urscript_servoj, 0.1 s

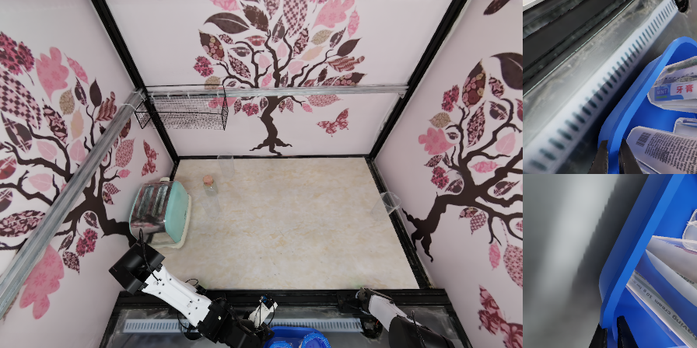R joints 157 116 84 -69 24 43, -283 -112 66, 30 30 -90, 83 38 41, 9. L joints -121 66 21 -8 -20 -75, -90 44 55, 0 -67 -74, -64 -57 52, 10. Camera -124 50 910, 63 2 -77, 0 -100 -2
servoj([2.7470, 2.0172, 1.4735, -1.2048, 0.4227, 0.7428]) # right
rq_move(230) # right
servoj([-2.1048, 1.1437, 0.3723, -0.1388, -0.3410, -1.3055]) # left
rq_move(228) # left

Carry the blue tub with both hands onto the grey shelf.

servoj([2.7709, 2.0465, 1.4412, -1.3007, 0.4200, 0.6840]) # right
rq_move(255) # right
servoj([-2.1125, 1.1817, 0.3680, -0.1062, -0.4492, -1.2967]) # left
rq_move(255) # left
